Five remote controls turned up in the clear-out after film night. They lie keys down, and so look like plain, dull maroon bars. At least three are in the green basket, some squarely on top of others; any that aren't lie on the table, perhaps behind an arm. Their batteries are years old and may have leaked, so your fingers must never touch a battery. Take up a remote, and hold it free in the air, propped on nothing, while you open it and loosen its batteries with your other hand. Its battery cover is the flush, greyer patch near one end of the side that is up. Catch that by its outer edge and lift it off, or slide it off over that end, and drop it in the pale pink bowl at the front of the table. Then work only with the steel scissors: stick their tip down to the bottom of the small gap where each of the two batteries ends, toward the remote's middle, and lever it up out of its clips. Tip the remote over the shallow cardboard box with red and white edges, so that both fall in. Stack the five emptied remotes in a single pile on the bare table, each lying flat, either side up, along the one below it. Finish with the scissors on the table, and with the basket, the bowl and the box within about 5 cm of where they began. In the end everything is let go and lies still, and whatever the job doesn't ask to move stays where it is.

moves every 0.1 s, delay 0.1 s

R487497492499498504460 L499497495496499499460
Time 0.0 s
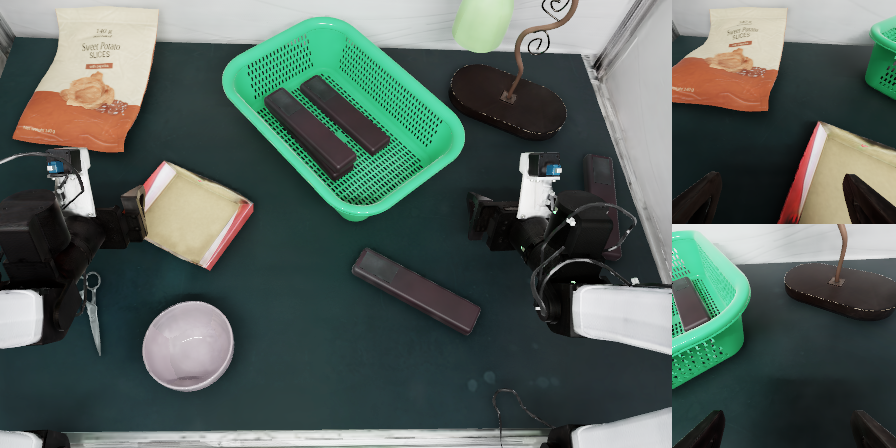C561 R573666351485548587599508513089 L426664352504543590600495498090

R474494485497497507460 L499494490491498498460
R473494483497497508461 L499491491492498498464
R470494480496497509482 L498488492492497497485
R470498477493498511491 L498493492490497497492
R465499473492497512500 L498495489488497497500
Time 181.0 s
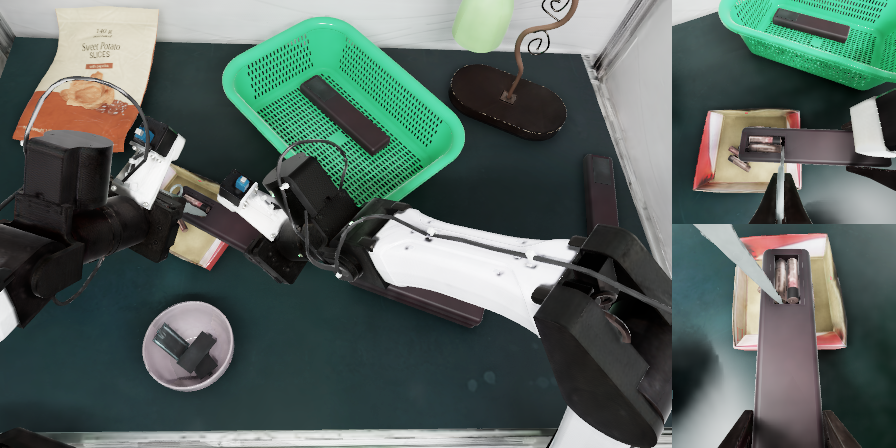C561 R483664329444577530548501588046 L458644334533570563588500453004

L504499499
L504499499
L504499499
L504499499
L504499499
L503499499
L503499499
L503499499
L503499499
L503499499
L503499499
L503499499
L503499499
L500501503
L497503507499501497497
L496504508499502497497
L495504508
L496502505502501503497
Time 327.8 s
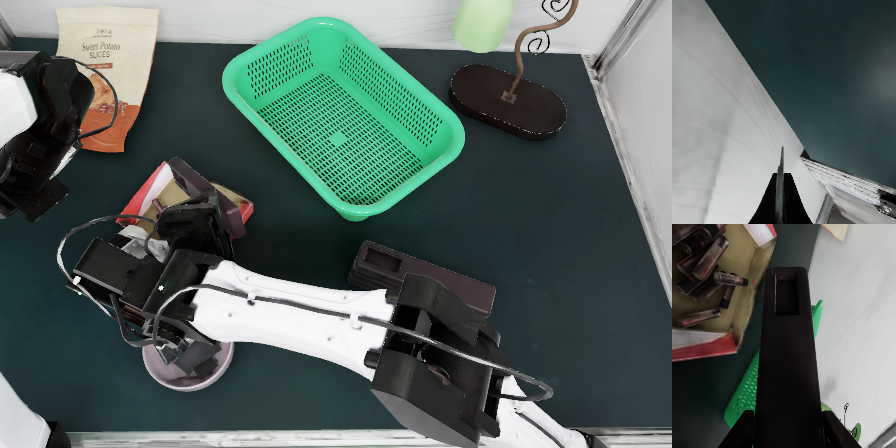C561 R470648335514540590479412543046 L395650330433573484570554454004

R504493503510500475490 L501495489495500501496
R505495503508501482490 L501496492496500501496
R505496503507502489490 L501497494
R504498502507503493490 L501498497
R504499502506503495490
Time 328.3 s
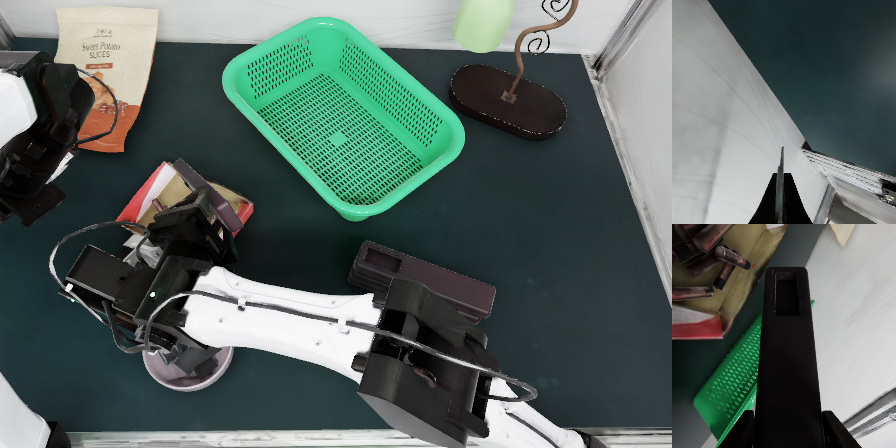C561 R469646336518533593459417537046 L394649327432571480570553452004

R505500502506503495490
R504501501505503496490
R503500501504502497490
R502500500502502499490
hold
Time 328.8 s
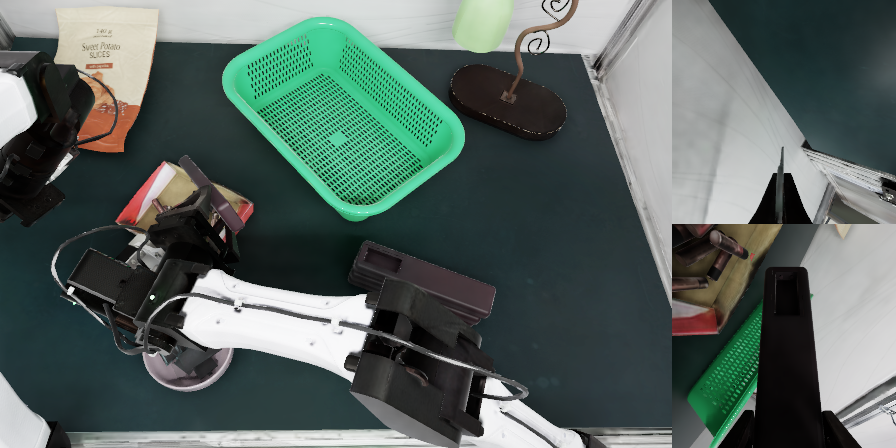C561 R470646336521528594456417535046 L394648327432571479570553451004

hold
hold
hold
hold
hold
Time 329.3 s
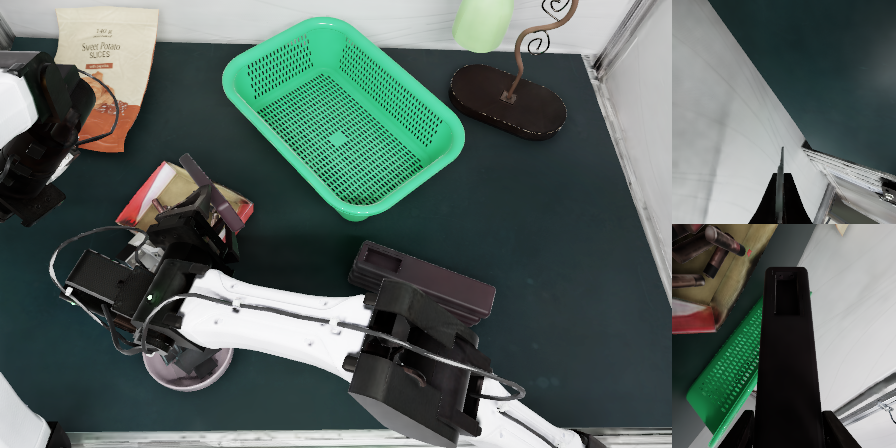C561 R471646336522527594456417534046 L394648327432571479570553451004

hold
hold
hold
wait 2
R505492499 L500514500
R510482498498499501490 L500528500
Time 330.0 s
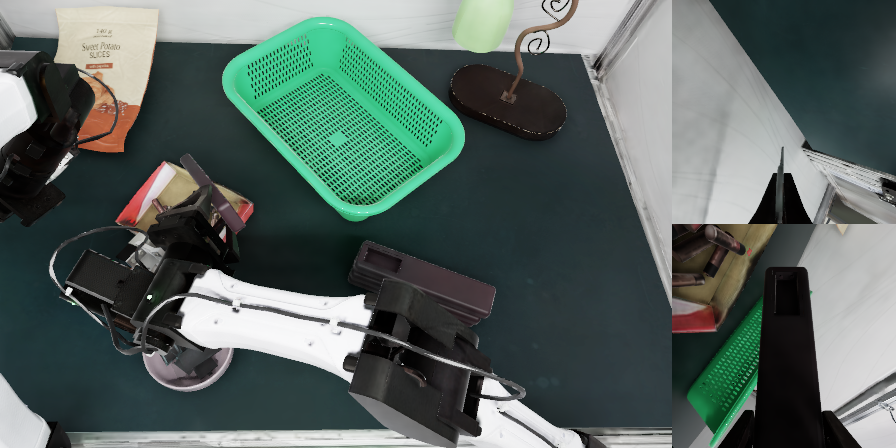C561 R471646336522527594457417534046 L394648327432571480570553452004

R519483495495499506490 L500540501
R528483493491499511490 L500546504
R529483493490500514490 L500544507
R532483492488500518490 L500545507
R539487493486501520490 L500544506
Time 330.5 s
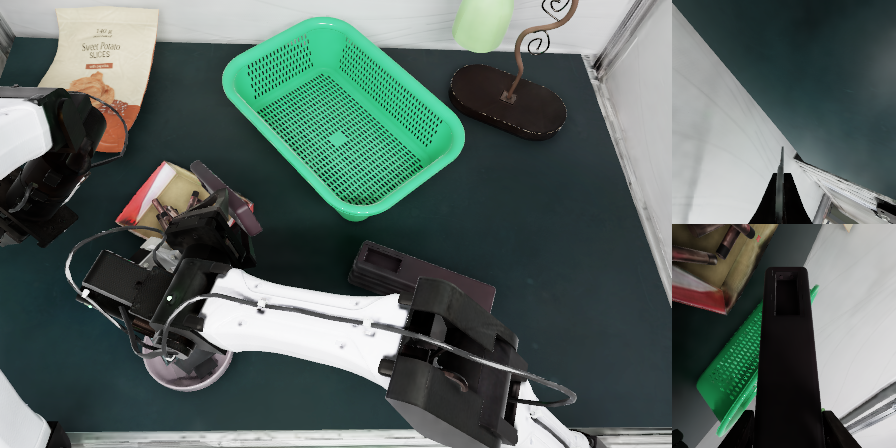C561 R477643333519534592461417539046 L394661326432571480570553452004

R535493495488501516490 L500534505
R534491494487501519490 L500523504
R534492492486500521490 L500514504
R529495492488499518490 L500511502
R530491492488500520490 L500510500
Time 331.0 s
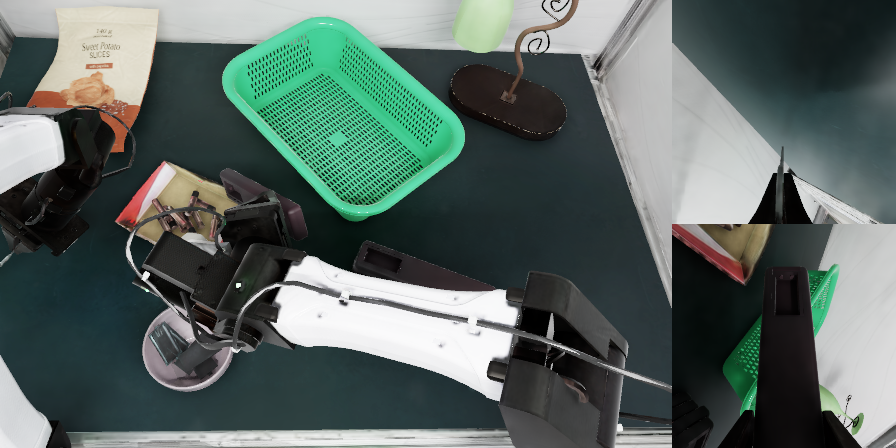C561 R492641330513551585476418553046 L394668327432571482570554453004

R530490492487500522490 L500509499
R526495491488499518490 L500505499
R529492491488499519490 L500502499
R529493489487499521490
R525497490488498517490
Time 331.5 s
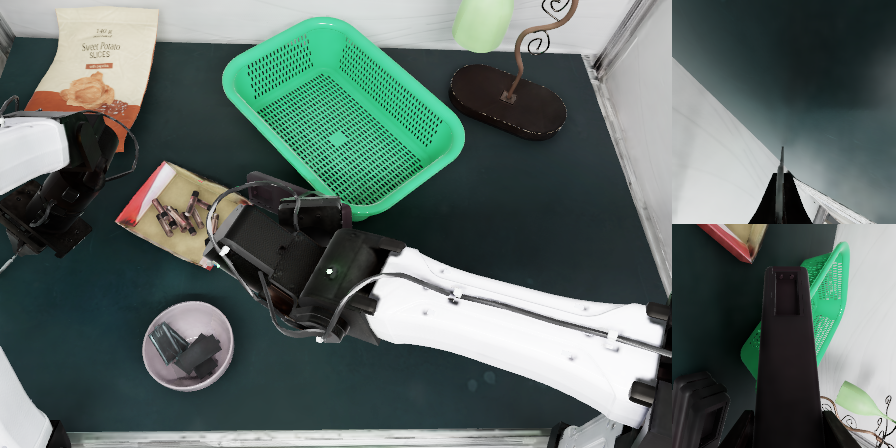C561 R505638327504563577493423563046 L394671327432571480570553452004

R527494490487499519490
R528494488486498520490
R524499488487498517490
R527497486487497518490
R528498484485496520490
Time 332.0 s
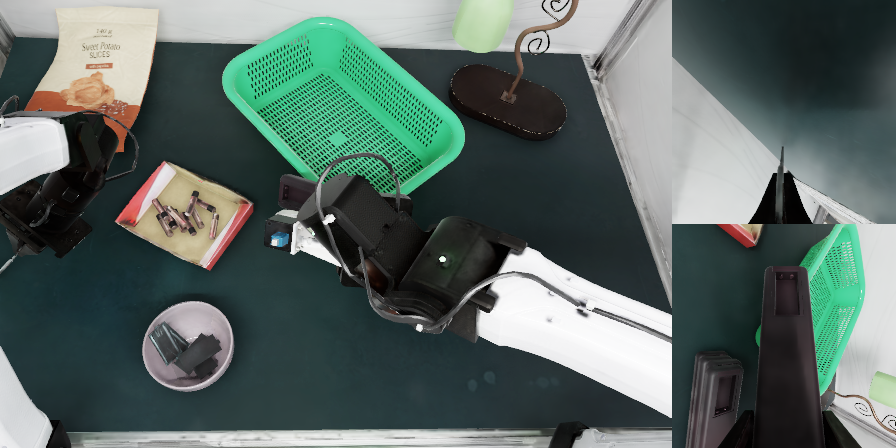C561 R518635325492572569509432573046 L394671327432571480570553452004

R522502485487496516490
R525500484486496518490
R524501482485494519490
R518505483487493515490
R519503483488493516490
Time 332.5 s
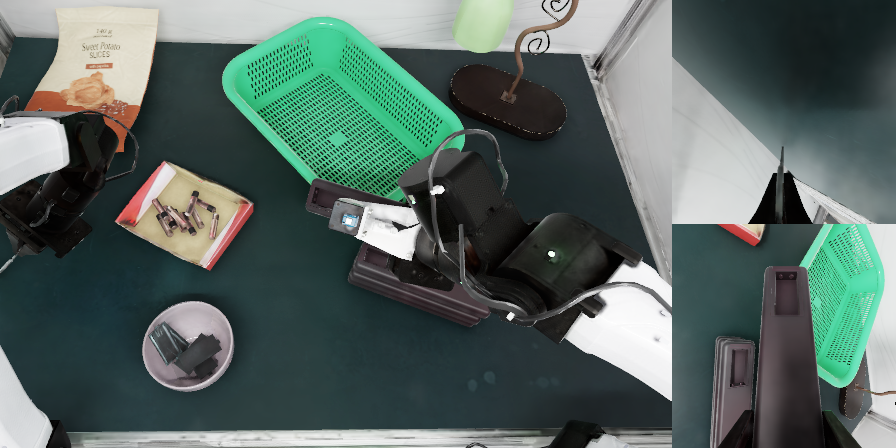C561 R532634322479579558524446581046 L394671327432571480570553452004

R516504481487491519490
R523508479484492521490
R524507479485492522490
R515511477485489523490
R510516477485488524490
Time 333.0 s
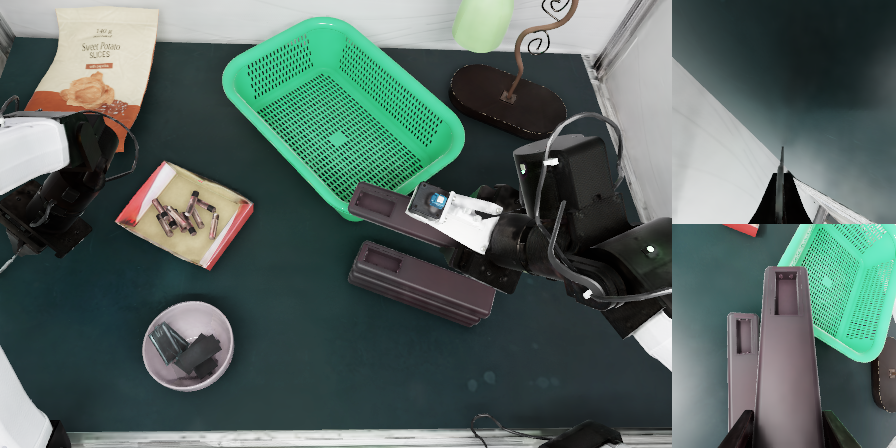C561 R546636319466581548537465586046 L394671327432571480570553452004

R504523478485488526490
R499526479486488528490
R494528481488488526490
R491525484491489523490
R489517487496490521490
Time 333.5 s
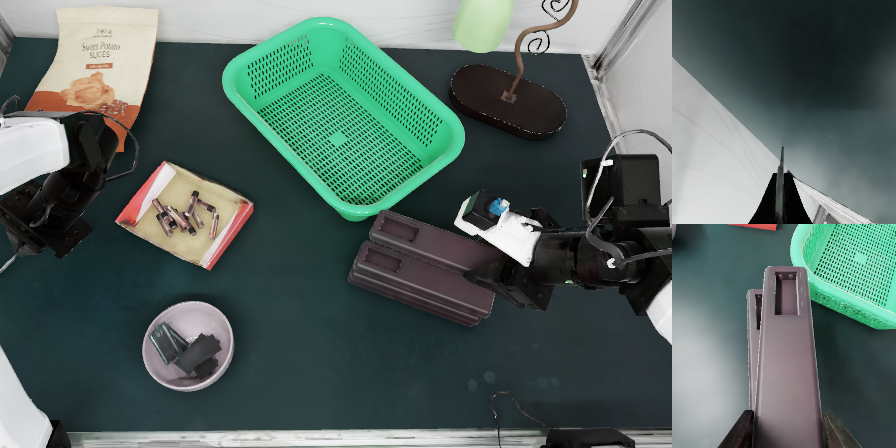C561 R555648315448580530542493591046 L394671327432571480570553452004

R488506491500491517490
R489504494503493513490
R489503496504494511490
R490506495503495510490
R491506495503495509490
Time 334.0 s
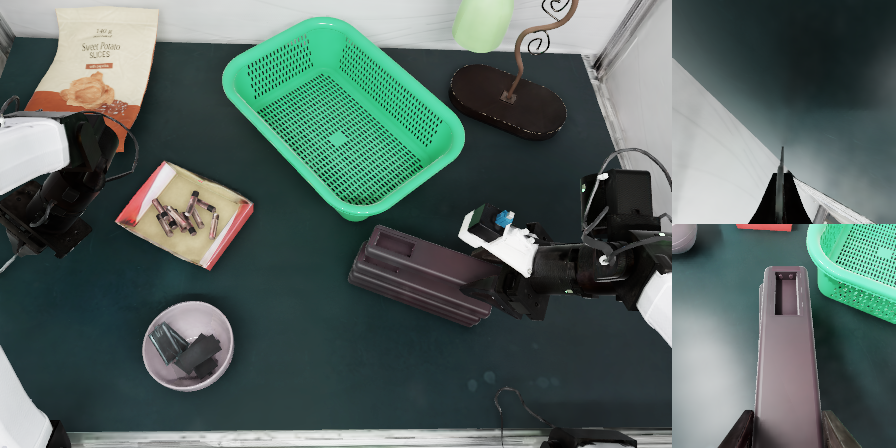C561 R554654313440576525539501592046 L394671327432571480570553452004

R492505495503495509490
R492505495503496508490
R492505495503496508490
R492505495503496508490
R491502496502496508490
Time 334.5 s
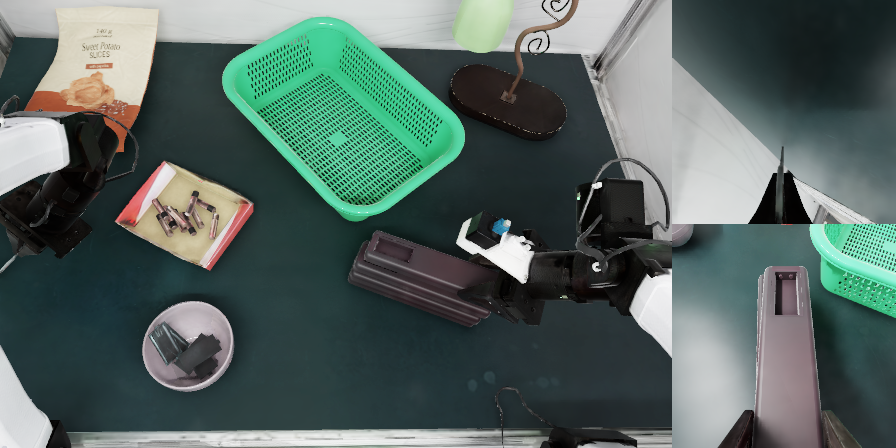C561 R554658313439575525538501592046 L394671327432571480570553452004

R492499495502496508490
R492499494502496508490
R492498493501496508490
R492498493501497508490
R492498493501497507490
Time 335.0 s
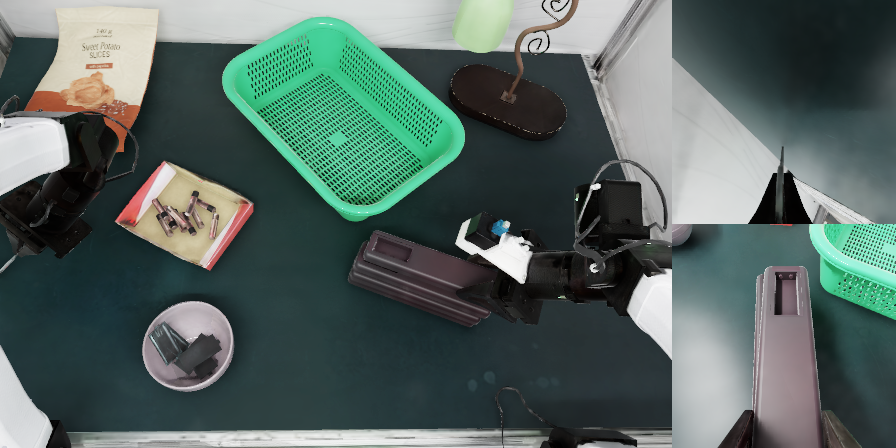C561 R554658313438575525538500593046 L394671327432571480570553452004

R493497494501497507490
R494496496501497505490
R495495498502498504490
R496496499501499503490
R498497499
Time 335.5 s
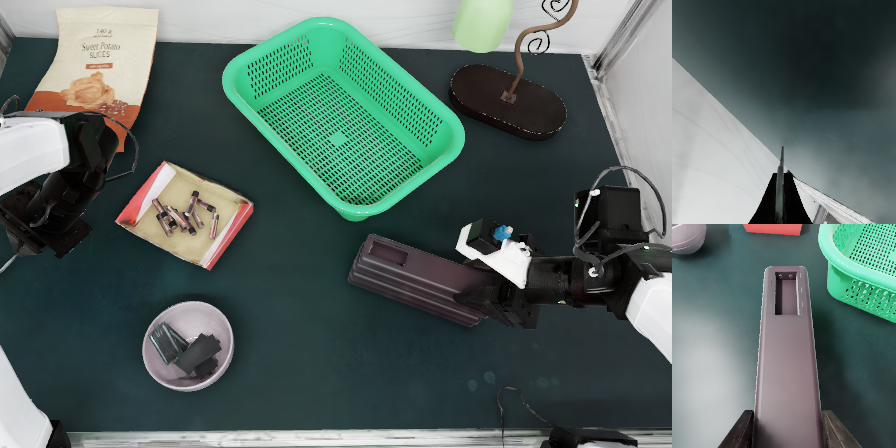C561 R553658312434571524535502594046 L394671327432571480570553452004

R499498500
hold
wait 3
R501503501
R501505501500500500490
R501508500
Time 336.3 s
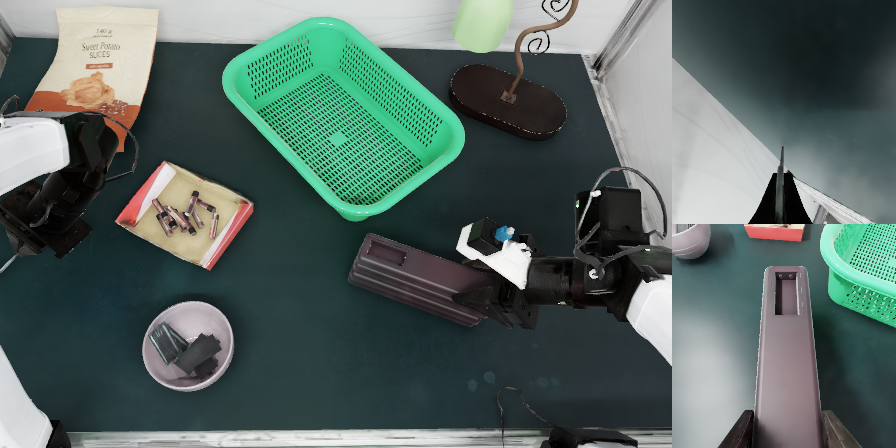C561 R552658312433570524535501594046 L394671327432571480570553452004

R501509500
R500510500
R500509501
R500510501
R500510501
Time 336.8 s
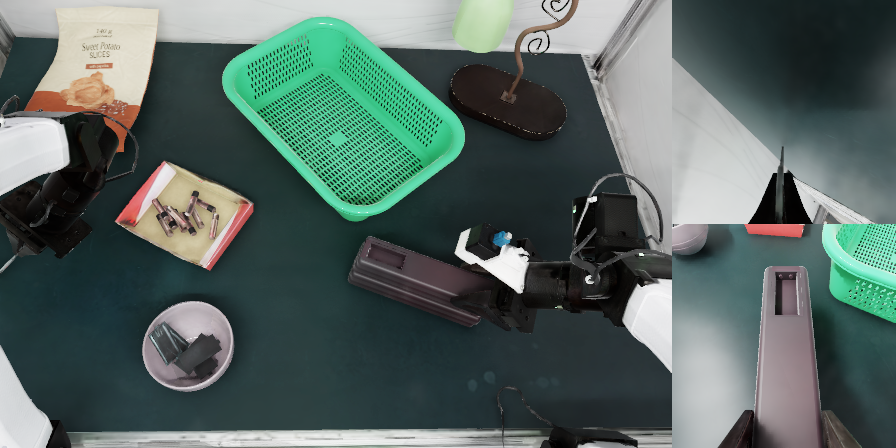C561 R552660312433570524535501594046 L394671327432571480570553452004

R500510501
R501511501
R501512500
R502514499
R502517498
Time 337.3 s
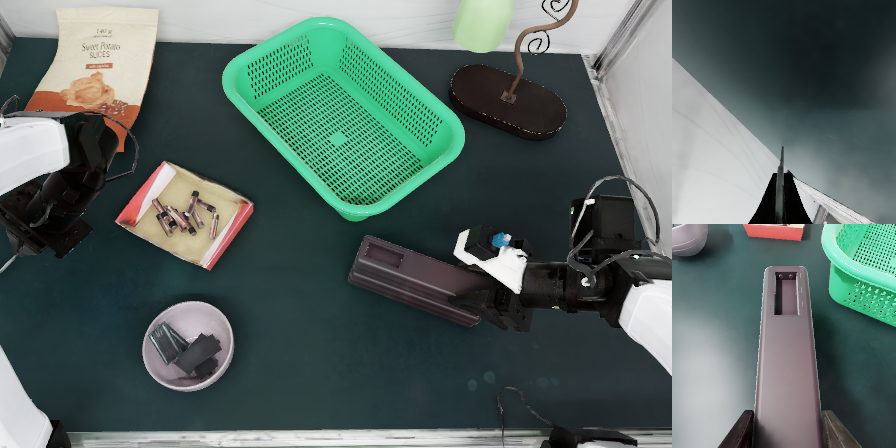C561 R551661312431568525534500594046 L394671327432571480570553452004

R500500500500500500490
R500500500500500500490
hold
hold
R501501500499500499518 L500500500501500500526
